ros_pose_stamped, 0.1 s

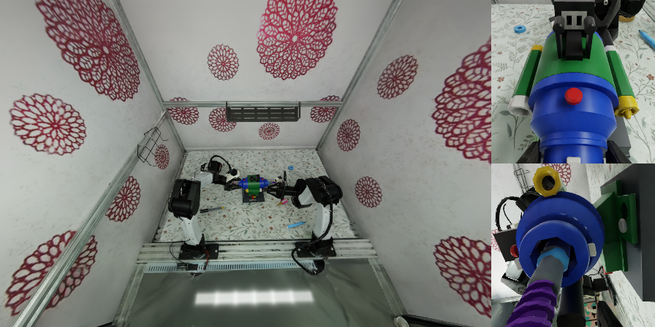R 306 -90 102, 9 100 0, -21 2 -98, 34. L 350 96 110, 3 -91 -42, -100 -3 -1, 52. Camera -137 65 878, 65 -1 -76, -2 -100 0
right_pose: {position: {x: 0.3063, y: -0.0899, z: 0.1022}, orientation: {x: -0.700, y: 0.106, z: 0.041, w: 0.705}}
right_gripper: {position: 0.0343}
left_pose: {position: {x: 0.3501, y: 0.0964, z: 0.1102}, orientation: {x: 0.604, y: -0.589, z: 0.388, w: 0.371}}
left_gripper: {position: 0.0515}

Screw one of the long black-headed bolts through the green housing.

right_pose: {position: {x: 0.3062, y: -0.0988, z: 0.1035}, orientation: {x: -0.702, y: -0.083, z: -0.148, w: 0.692}}
right_gripper: {position: 0.0349}
left_pose: {position: {x: 0.3499, y: 0.0962, z: 0.1104}, orientation: {x: 0.604, y: -0.589, z: 0.388, w: 0.371}}
left_gripper: {position: 0.0099}
